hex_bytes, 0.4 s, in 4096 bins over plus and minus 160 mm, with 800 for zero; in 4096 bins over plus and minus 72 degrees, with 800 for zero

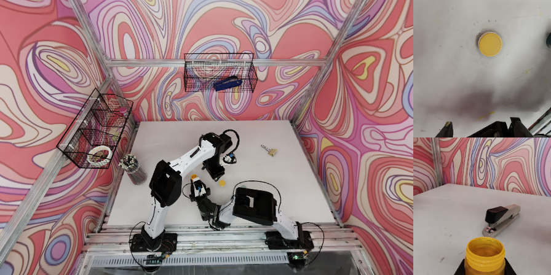R -63 807 381, -36 2 93, 93 -3 36, 33. L 30 778 394, 2 99 -11, 49 -10 -86, 54. Camera 892, 0 77 64, 100 0 0

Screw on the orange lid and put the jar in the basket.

800800800800800800FFF930922A4A8358207946C1
